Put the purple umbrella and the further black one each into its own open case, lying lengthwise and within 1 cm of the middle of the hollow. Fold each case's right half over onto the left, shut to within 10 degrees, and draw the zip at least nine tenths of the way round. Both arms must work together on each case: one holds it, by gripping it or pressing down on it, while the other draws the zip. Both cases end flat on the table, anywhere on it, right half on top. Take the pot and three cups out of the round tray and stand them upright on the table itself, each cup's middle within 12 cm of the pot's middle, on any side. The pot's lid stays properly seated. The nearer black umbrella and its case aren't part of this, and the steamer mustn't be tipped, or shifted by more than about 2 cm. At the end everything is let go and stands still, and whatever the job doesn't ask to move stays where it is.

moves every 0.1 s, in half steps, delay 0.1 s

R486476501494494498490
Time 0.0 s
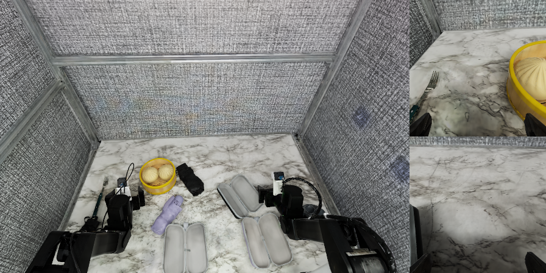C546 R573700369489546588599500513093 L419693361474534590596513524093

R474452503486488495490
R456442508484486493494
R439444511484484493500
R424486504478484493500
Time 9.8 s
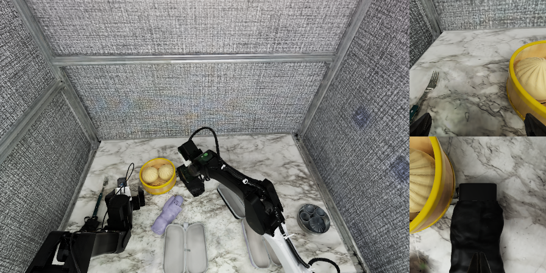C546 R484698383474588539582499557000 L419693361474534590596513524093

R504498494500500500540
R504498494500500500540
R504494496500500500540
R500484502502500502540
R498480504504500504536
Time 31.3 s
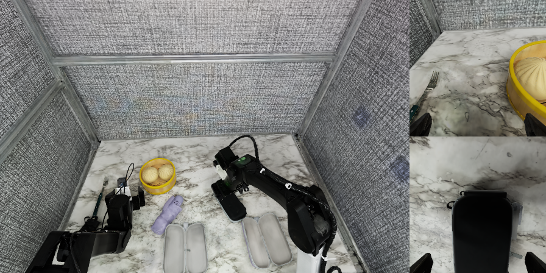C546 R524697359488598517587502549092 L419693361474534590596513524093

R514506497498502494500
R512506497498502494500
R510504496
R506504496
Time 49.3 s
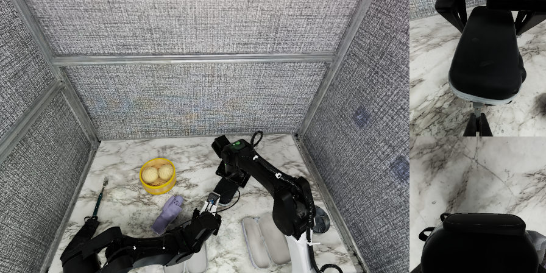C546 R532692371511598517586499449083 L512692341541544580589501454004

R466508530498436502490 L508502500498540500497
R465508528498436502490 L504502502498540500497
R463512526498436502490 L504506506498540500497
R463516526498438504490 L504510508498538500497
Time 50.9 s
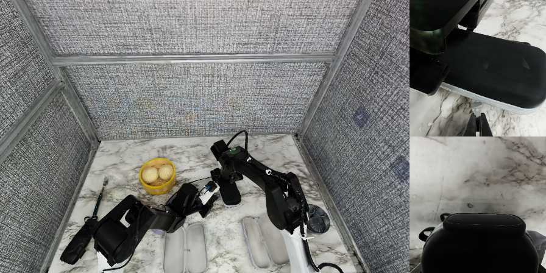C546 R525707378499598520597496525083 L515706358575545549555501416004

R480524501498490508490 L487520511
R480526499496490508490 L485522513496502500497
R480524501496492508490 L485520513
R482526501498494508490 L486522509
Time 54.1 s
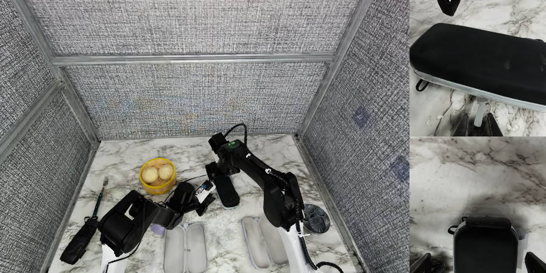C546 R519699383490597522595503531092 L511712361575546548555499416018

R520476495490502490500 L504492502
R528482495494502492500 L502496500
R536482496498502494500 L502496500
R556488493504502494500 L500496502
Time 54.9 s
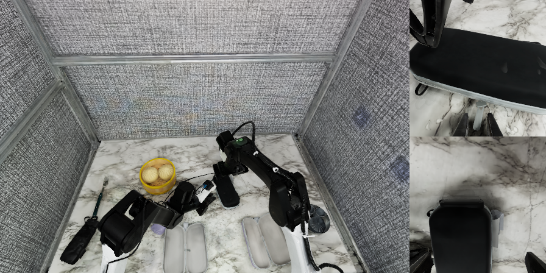C546 R529697379494598517596501529092 L512711361575546547554499416018

R535466472536498510500
R526476455536498510500
R523478449538498510500
R518478455538498510500
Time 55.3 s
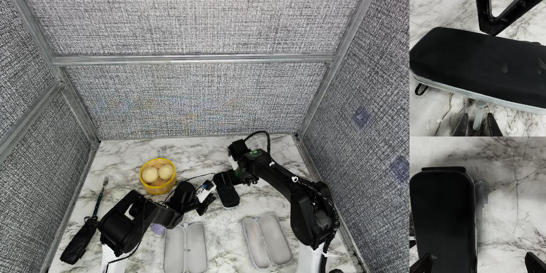C546 R537697369491596525596501529092 L512711361575546547554499416018

R512476457538500510500
R504476458538500510500
R499478476530500507500
R489482483526502505500
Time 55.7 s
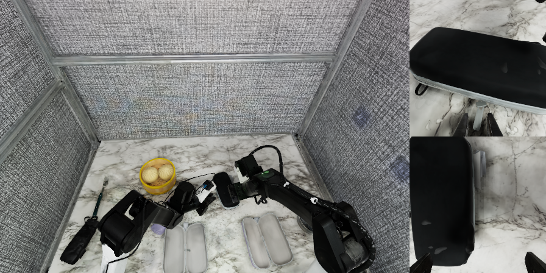C546 R541697358488593536595501531092 L512711361575546547554499416018

R479486489524502505500
R481494485518502503500
R479492487514504503500
R478486499514506505500
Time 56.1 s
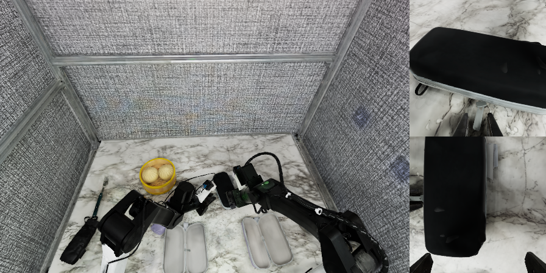C546 R538698354486590541595500532092 L512711361575546547554499416018

R478490497512506505500
R482492495510504502500
R486496493510506502500
R488498493510504500500
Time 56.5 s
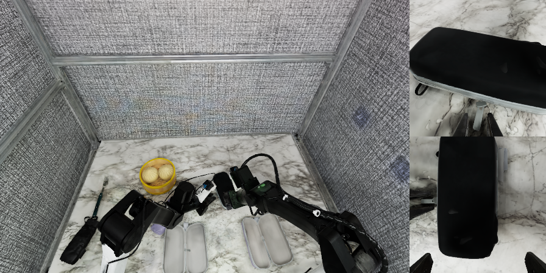C546 R534697353485589543595501532092 L512711361575546547554499416018

R488498493508504500500
R488498495508504500500
R490496500508504500500
R494496502508504500500
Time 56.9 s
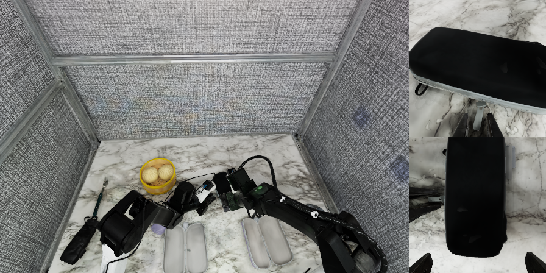C546 R532698352485589543595500532092 L512711361575546547554499416018

R500498502506504500500
R502498504506504500500
R502498504506504500500
R502498504506504500500
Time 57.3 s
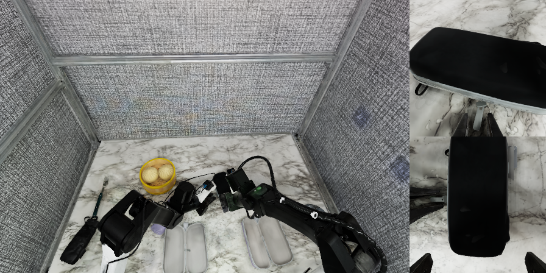C546 R531698352485589544595500532092 L512711361575546547554499416018

R502498502506504500500
hold
hold
R500494502
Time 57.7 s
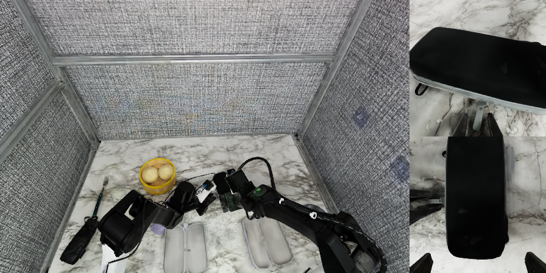C546 R531698352486588545595499530092 L512711361575546547554499416018

R498492502
R498494500
R500494498
R500496498
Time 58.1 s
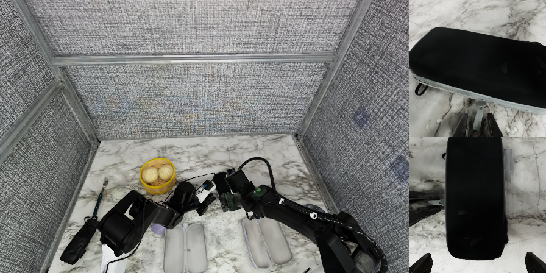C546 R531698352486588546596499530092 L512711361575546547554499416018

hold
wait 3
R496512510498498500500
R493524520498496500500
R491536524
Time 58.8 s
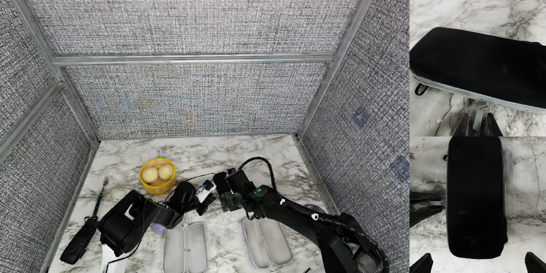C546 R531697352486587547596500530092 L512711361575546547554499416018

R491548524
R491548522
R493546520
R495536516
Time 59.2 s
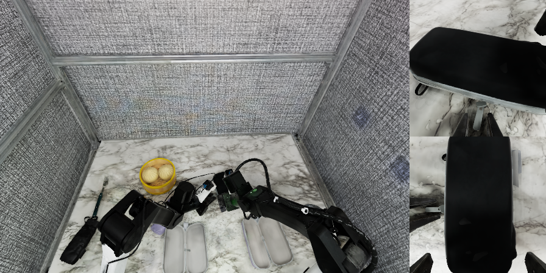C546 R529703354486587547595499531092 L512711361575546547554499416018

R497534514
R499530512
R502534510
R502530508
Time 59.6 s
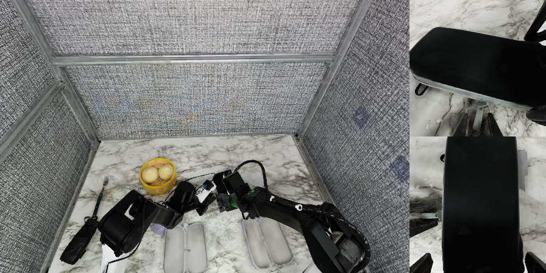C546 R529706356485587548595499531092 L512711361575546547554499416018

R502530506
R502530506
R502534506
R504536506494498500500
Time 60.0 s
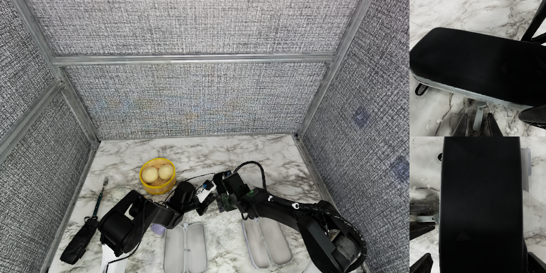C546 R528708357485587548595500531092 L512711361575545547554499416018

R504530504494498500500
R504522504
R504518504
R504518502
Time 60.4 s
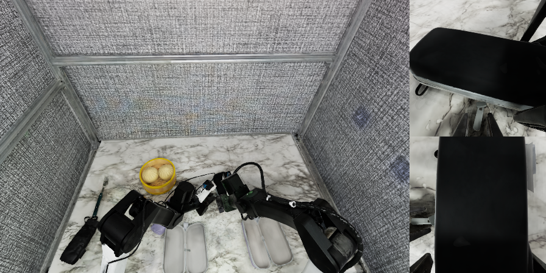C546 R528709357485587547595500531092 L512711361575545547554499416018

R504518502
R504518502
R504516502
R500508500
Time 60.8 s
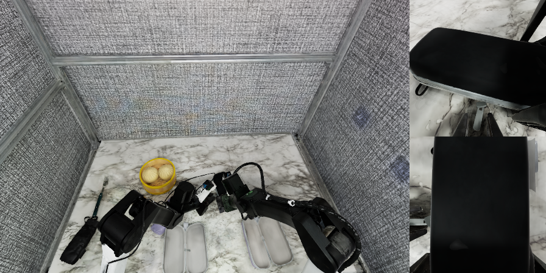C546 R529711357485588546595500531092 L512711361575545547554499416018

R498502502
hold
hold
hold
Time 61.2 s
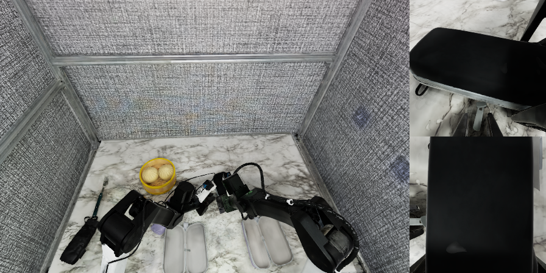C546 R529712357485588545595500532092 L512711361575545547554499416018

hold
R500498502500500500460 L500500500500500500482
R500498502502500500460 L500500500500500500482
R500498502502500500460 L500500500500498500494
R498498500500500500460
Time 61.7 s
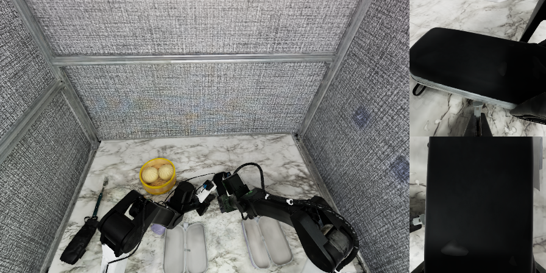C546 R529712357485588545595500532082 L512711361576545547553499415003

R500498500500500500460
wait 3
R500480502 L498484502502500502497
R500464502500498500490 L498466504
R504444502500488500490 L495446516502508500497
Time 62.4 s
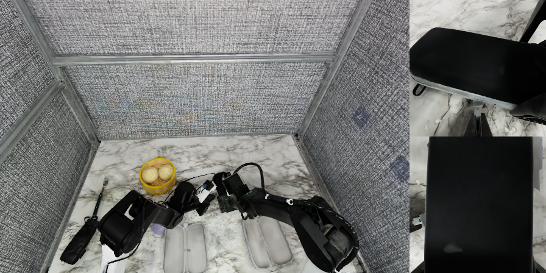C546 R529712357484588545595501532081 L512711361575546547554499416003

R510426504502480498490 L493428528504516500497
R516418503504472496490 L492420534504526498497
R516418499504464496490 L484420539504528498497
R515430489502458496490 L472432531502530498497
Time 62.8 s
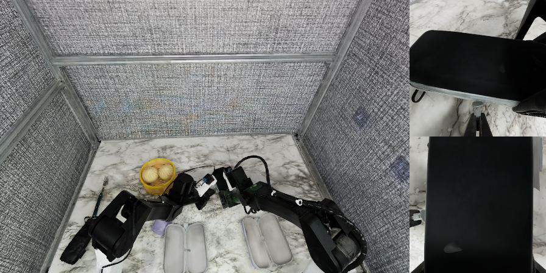C546 R530703359480587544592501538081 L512702364578546542547500412003

R515442483498454496490 L465444524498528498497
R513456477496450498490 L455458514496528498497
R513462475496450498490 L451464512496526498497
R515472473498448498490 L448472503498528498497
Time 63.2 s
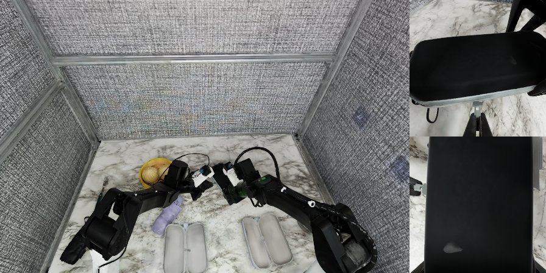C546 R531696360472587540583500556081 L509695367583546530534501406003

R517476473498448498490 L448478499498528496497
R517480473500448498490 L454482494500530496497
R515480475500446498490 L463484488500532494497
R515482477500446498490 L477486481500534494497
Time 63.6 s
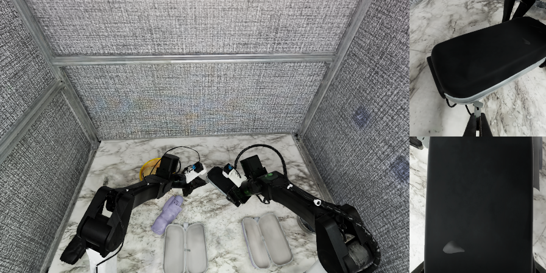C546 R532695358463587531566501575081 L502693368585548522525500403003

R513486477498444498490 L485492477498536494497
R513494475496444498490 L493500476496534494497
R507502472494444498490 L495510474494534494497
R503506470492442500490 L497514472492532494497
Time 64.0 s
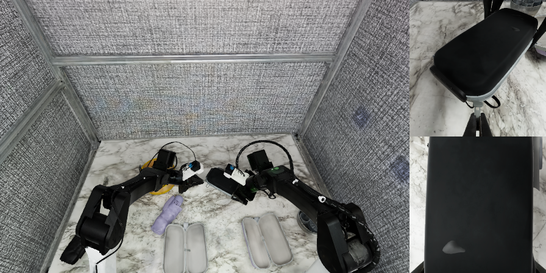C546 R535692359457587525547498588081 L500690367587548512512503401003

R501506470492440500490 L497512474490532494497
R497504470492438500490 L497510476492530494497
R495502470492438500490 L497508474492530492497
R496500468490438500490 L497508472490528492497
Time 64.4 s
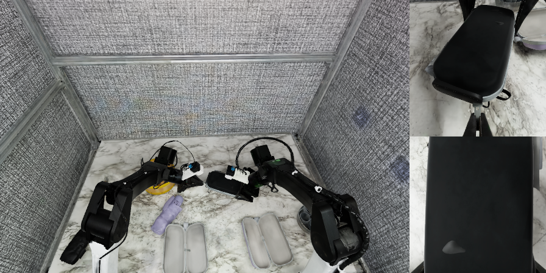C546 R536693360453587515524497597081 L499690365587549501499503400003

R494502468490438500490 L497508472488528491497
R494502468488438501490 L501508472488526491497
R494502466488438501490 L503508470488526491497
R494500466486438501490 L510506468486526491497
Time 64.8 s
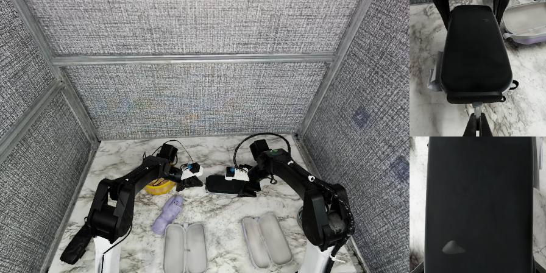C546 R536693363452588503498495600081 L499691364587549492488504401003

R492500466484440501490 L513504471486526491497
R492498460484456501490 L513504473485520489497
R490498449482470501490 L507504474485512489497
R493498444480482501490 L507502474483508489497
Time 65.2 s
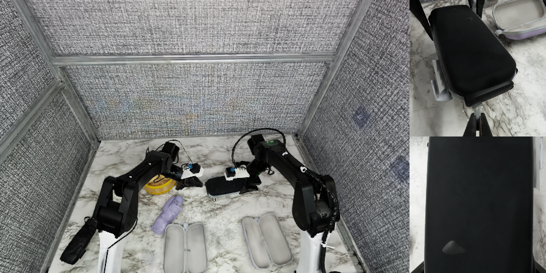C546 R536693365453588494475494597081 L499691363585551485480505402003

R492496450480488501490 L507500478485506489497
R492496456482492503490 L507500480485506489497
R492496460482494503490 L509500484487504489497
R492496464484496503490 L509500488487504489497
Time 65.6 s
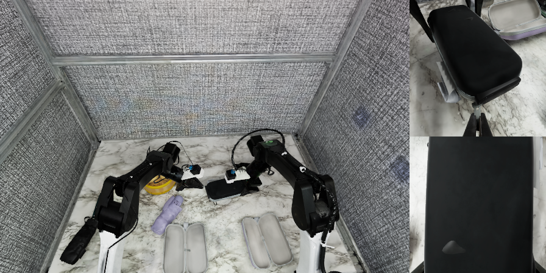C546 R536694363454588490470495595081 L500692362585550482478503403003

R493494472486498503490 L506498490489502489497
R493492480490498504490 L506496494492502490497
R493492488494500506490 L504494496496502492497
R492492496498500506490 L502492500500500494497
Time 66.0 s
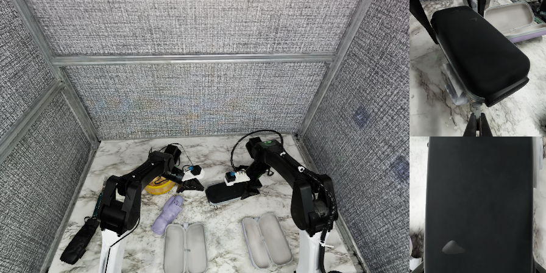C546 R536694359456588484469502595081 L500693360585548478477498403003

R494492500 L502492502
R494494502 L502494502
R494494502 L502494504
R494494504 L500496502
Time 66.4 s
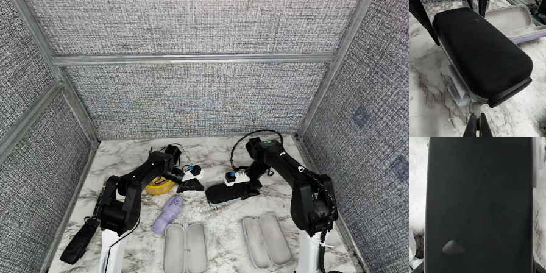C546 R536694358455588482468503595081 L501692360586546478476498403003

R496496504 L500496502
R496496504
R496496504
R498496504
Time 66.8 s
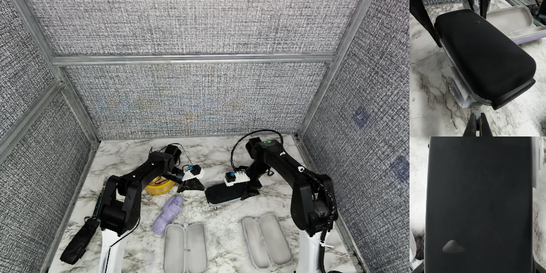C546 R536693358454587482468503595081 L501692360586546478476499403004

R498498504
R500498504
R500498504
R500498504
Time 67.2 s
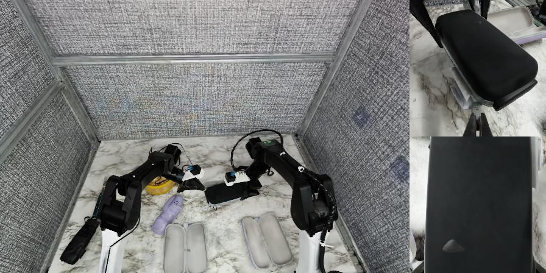C546 R535693358454587482468503595081 L501692360587545479476499403004

R500498504
R500498504
R500498504 L498498498
L498498496
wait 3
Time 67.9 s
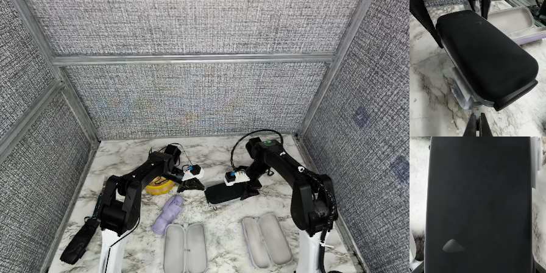C546 R535693358454587482468503595081 L501692360587545479476500403004

hold
L500500498500500502519
L500500498500500502519
L500502498500500502514
R508504498500500494490 L498510500
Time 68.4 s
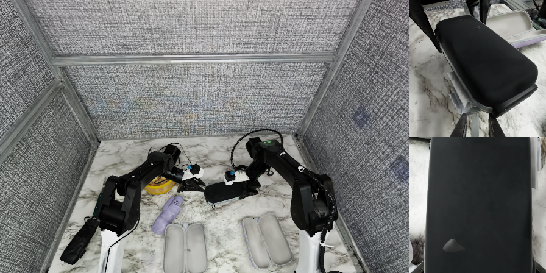C546 R534693359451585483468501595081 L501690360588543479476500403021

R510504496500500492490 L498512500
R510504496500500492490 L498512500
R510504496500500492490 L480502505
R510504498500500492490 L460494508
R510504498500500494490 L441482509500484504500
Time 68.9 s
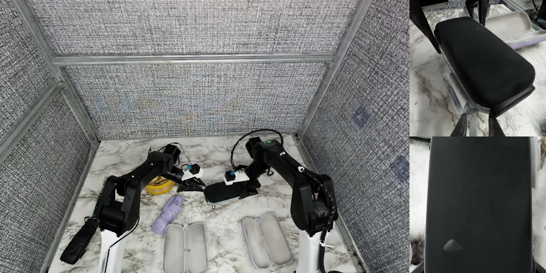C546 R534693359451586483468500595081 L500690360588543478476499403021

R508502496 L429474513502470504500
R523502511498516498490 L422472500502458504500
R541502524498532498490 L422466504506452504500
R535500522498530500490 L447478515508464502500
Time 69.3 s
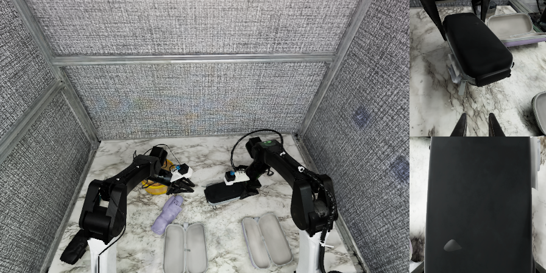C546 R535693359453587484470501595081 L489686357589543489490496401021

R541498528500534500490 L445490517508466502500
R536498532502534500490 L437502511506464504500
R533500530502534500490 L430510499502464506500
R536500534502536500490 L422496500504462504500
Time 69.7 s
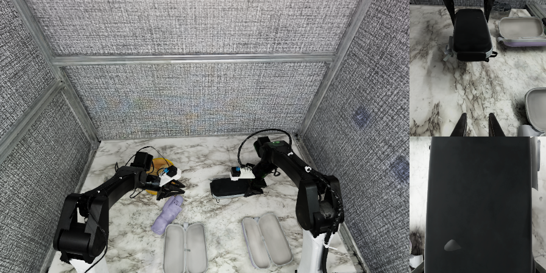C546 R542694363452587491486503599081 L479684354590543505508496400021

R542500538504540500490 L422490504508462504500
R538498538504536502490 L426498498506464504500
R540498540504538502490 L422498496504462504500
R540498542506540502490 L420498496504462506500
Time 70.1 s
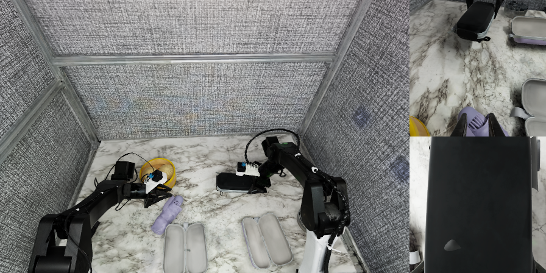C546 R548694367451587499504504600081 L467682350587543522526497403021

R538498540506536500490 L424500496504464506500
R540496542506538500490 L420498494504464506500
R542496546506540500490 L416500492502462504500
R540496544506538500490 L420502492502464504500
